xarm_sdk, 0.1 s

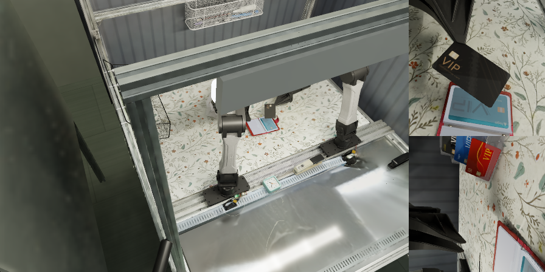R 294 -117 87, 9 96 -27, 2 -27 -96, 0. L 272 58 77, -10 -89 -45, -98 1 21, 14. Camera -483 624 1173, 55 -24 -80, -40 -91 0
right.set_servo_cartesian([294.4, -116.9, 86.6, -105.6, -2.4, -4.4])
right.set_gripper_position(0)
left.set_servo_cartesian([271.8, 58.0, 76.7, 155.0, -60.5, -68.4])
left.set_gripper_position(156)

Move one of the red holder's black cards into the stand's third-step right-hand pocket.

right.set_servo_cartesian([291.0, -113.1, 93.8, -104.6, -2.3, -4.8])
left.set_servo_cartesian([242.9, 70.3, 95.5, 127.3, -55.0, -39.3])
left.set_gripper_position(246)
